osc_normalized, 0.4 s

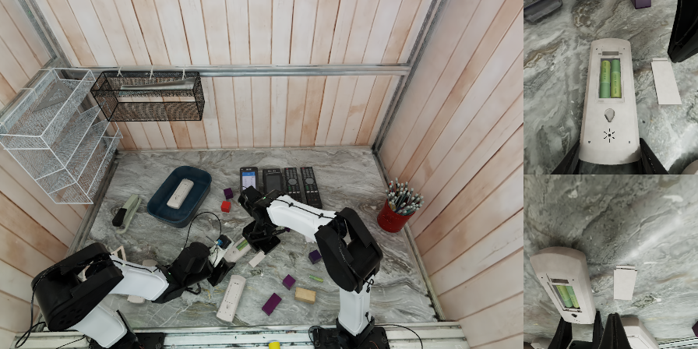R 254 -50 53, -7 22 -97, -74 -67 -10, 0. L 240 45 13, 53 -57 -63, -73 -68 0, 48. Camera -138 -68 891, 64 -1 -77, -2 -100 -1

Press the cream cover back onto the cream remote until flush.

[-0.022, -0.018, -0.090, -0.050, 0.061, -0.002, 1.00, 0.000, 0.000, 0.000, 0.000, 0.000, 0.000, 0.11]
